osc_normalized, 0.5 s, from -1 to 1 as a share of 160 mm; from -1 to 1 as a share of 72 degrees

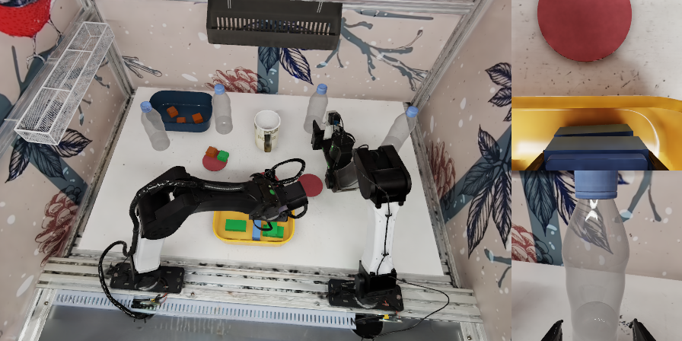R 536 -191 113, 98 21 -6, 21 -98 0, 48. L 225 -24 52, 41 0 -91, 2 -100 1, 63. Camera -192 -7 946, 53 3 -85, 7 -100 1

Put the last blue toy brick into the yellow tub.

[0.000, 0.000, 0.000, 0.000, 0.000, 0.000, -0.08, -0.001, 0.001, 0.002, 0.000, 0.000, 0.000, 0.41]
